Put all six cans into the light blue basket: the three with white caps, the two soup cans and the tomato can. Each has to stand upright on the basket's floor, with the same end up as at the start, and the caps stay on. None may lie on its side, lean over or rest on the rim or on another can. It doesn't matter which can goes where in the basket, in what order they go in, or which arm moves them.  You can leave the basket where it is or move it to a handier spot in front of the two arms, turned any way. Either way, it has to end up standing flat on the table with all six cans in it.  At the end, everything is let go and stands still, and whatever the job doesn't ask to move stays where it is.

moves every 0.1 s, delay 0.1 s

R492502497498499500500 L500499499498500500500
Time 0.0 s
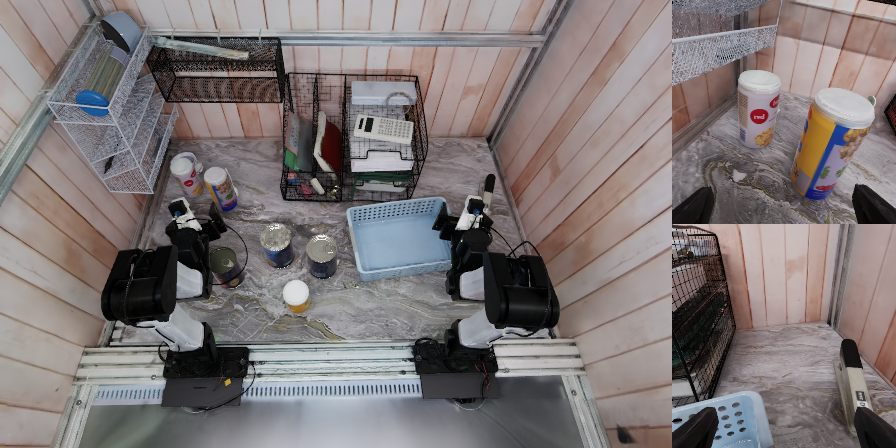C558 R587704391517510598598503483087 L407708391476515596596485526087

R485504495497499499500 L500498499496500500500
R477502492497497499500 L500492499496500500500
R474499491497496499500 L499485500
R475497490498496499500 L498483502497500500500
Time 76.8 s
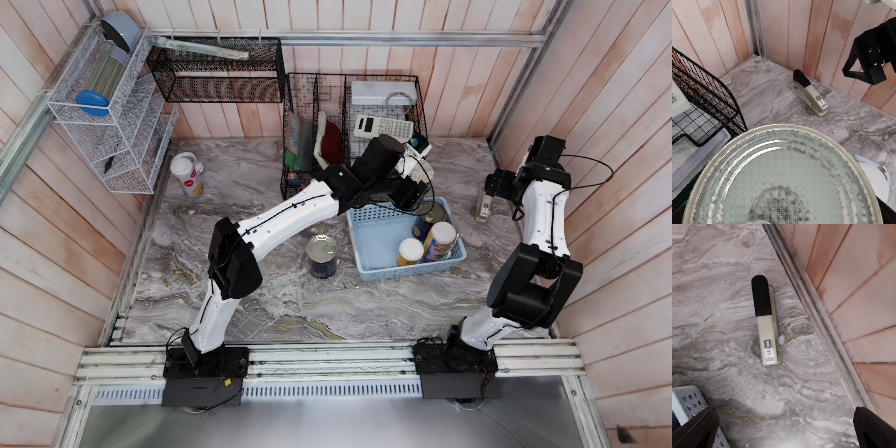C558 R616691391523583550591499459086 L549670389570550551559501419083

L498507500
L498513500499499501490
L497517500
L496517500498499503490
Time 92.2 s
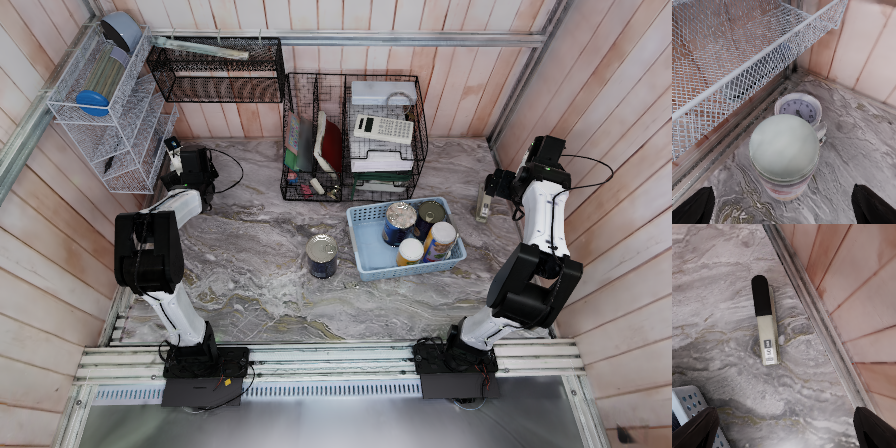C558 R616691391523583550591499459086 L393704420446549569580502561086

L488511524504502500500
L493502523506503500500
L496496521506503501500
L497493521506503501500
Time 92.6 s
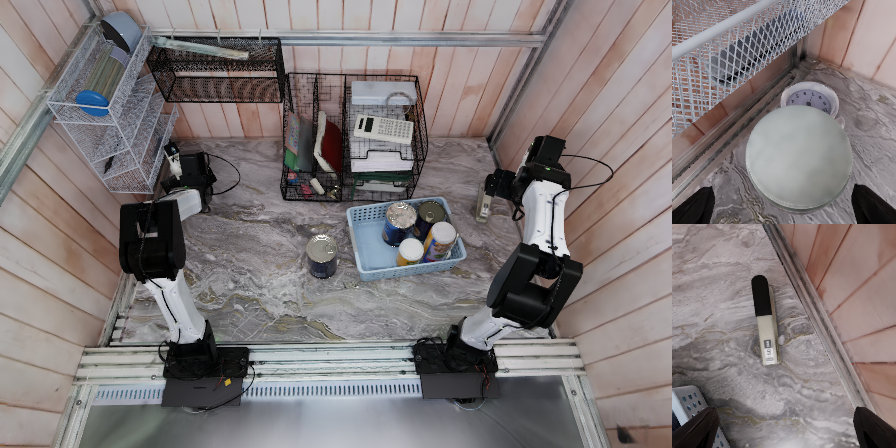C558 R616691391523583550591499459086 L388713423445551566579503562086

L497494520506503501500
L496496518505503501500
L497495515504503501500
L498494515504503501500
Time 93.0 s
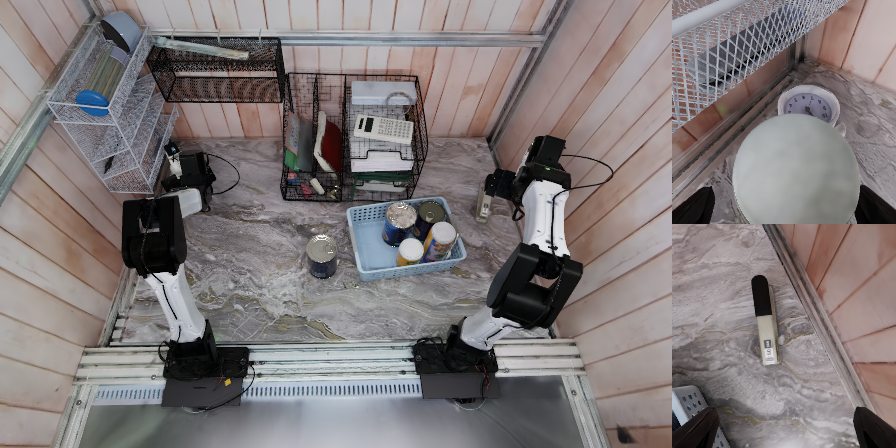C558 R616691391523583550591499459086 L387715426445550567579503562086

L498493515504503501500
L498494514504503501500
L498495513503503501500
L499493512503503501500
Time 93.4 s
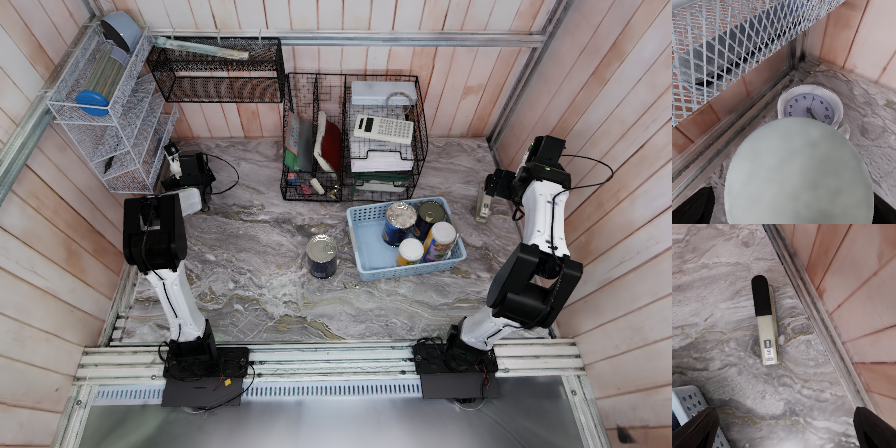C558 R616691391523583550591499459086 L386717427445550567579503562086

L500491512504503501500
L501489511504503501500
L501489511504502501500
L501490510504502501500
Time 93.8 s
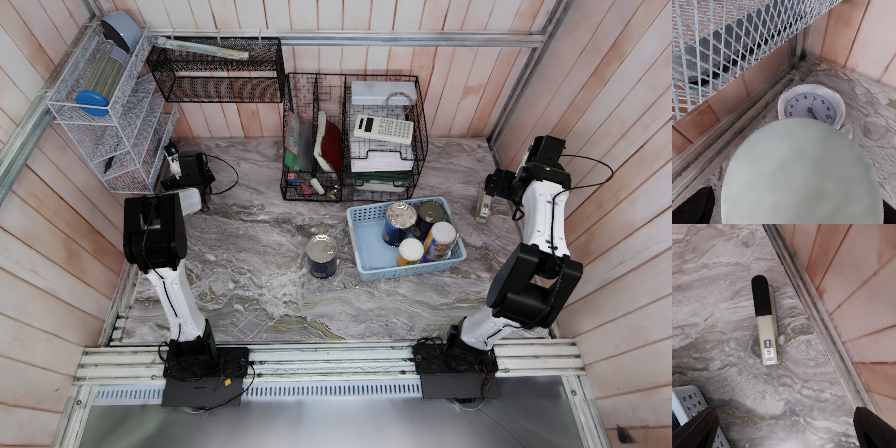C558 R616691391523583550591499459086 L385717428446550567579503562086

L501490510504502501500
L502491508503502501500
L502494506
L501497503
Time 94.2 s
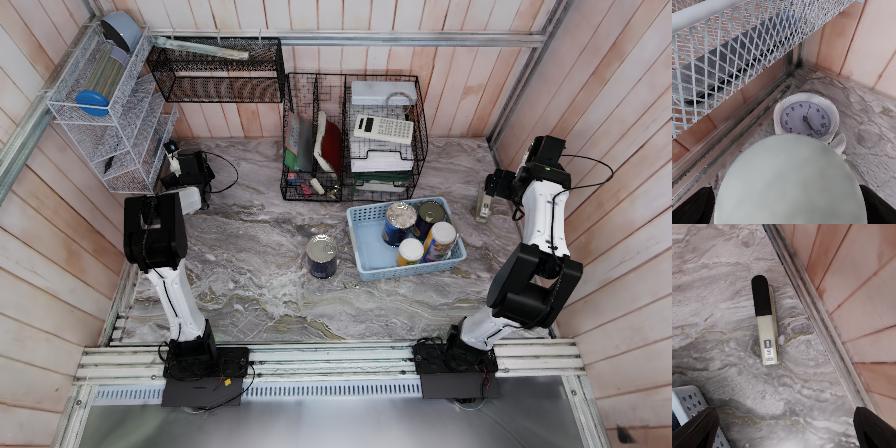C558 R616691391523583550591499459086 L385715430446548569579502561086

hold
hold
hold
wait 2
L501501500500500499464
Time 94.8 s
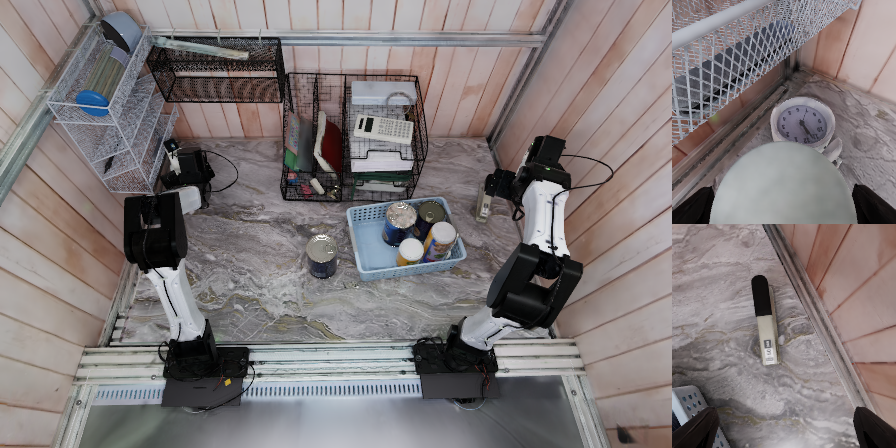C558 R616691391523583550591499459086 L386715431446547570580502560086

L501501500500500499464
L500501499500500499481
L500501499500500500486
L500501499500500500486
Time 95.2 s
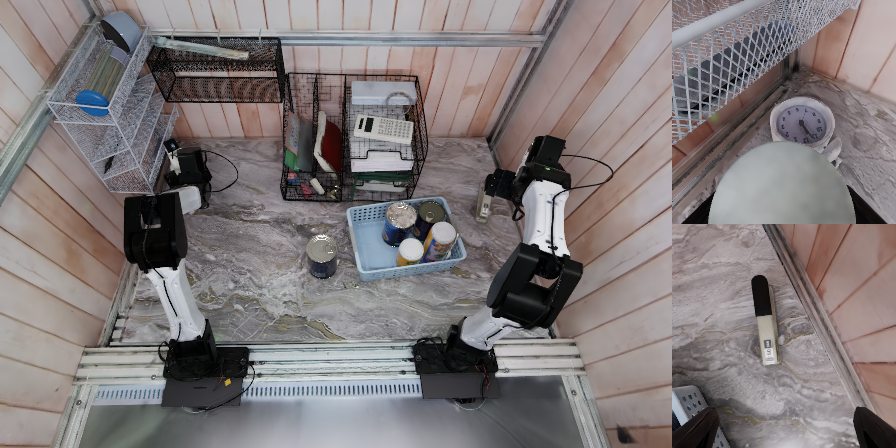C558 R616691391523583550591499459086 L386715431446547570580502560066

L500501499500500500486
L500486501504499501490
L500471503508499502490
L502463500509498502490
L503455498509498502490
L508448493509498502490
L513442489509498501490
L520435488511501501490
L523433488512503502490
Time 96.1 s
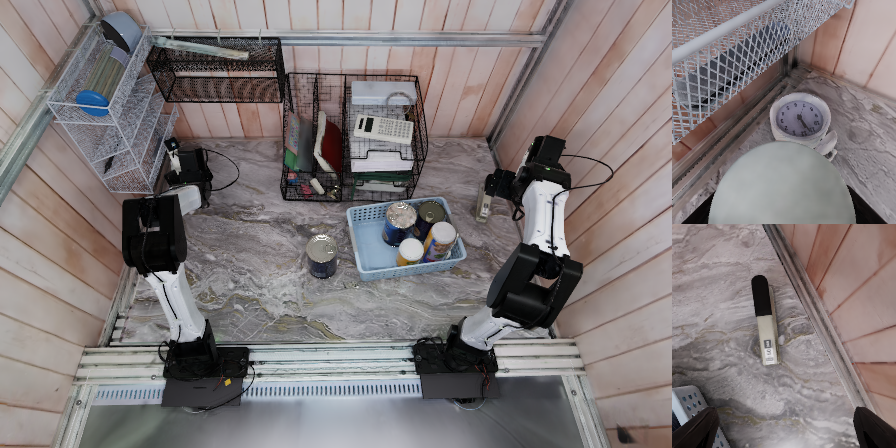C558 R616691391523583550591499459086 L389711428448549569581503559066

L526437487512507502490
L528443488511511501490
L533447488510514501490
L537449488510516501490
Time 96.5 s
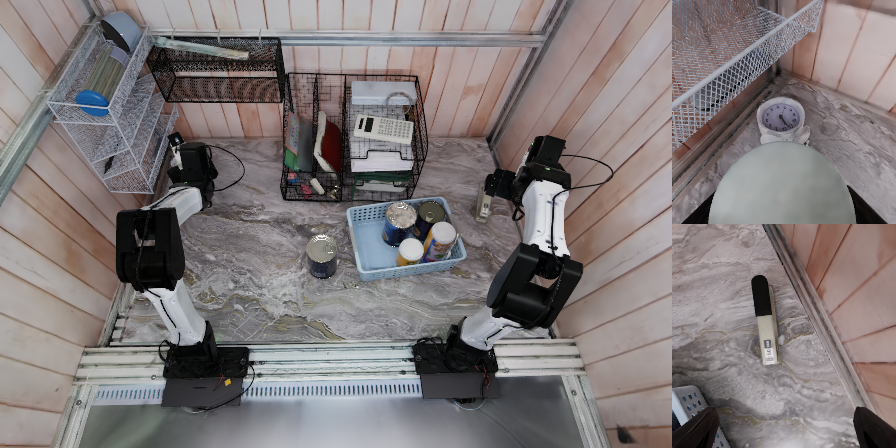C558 R616691391523583550591499459086 L397702424454548575585500553066

L542449488510518502490
L545450488510519502490
L533454492510515502490
L533456492511515502490
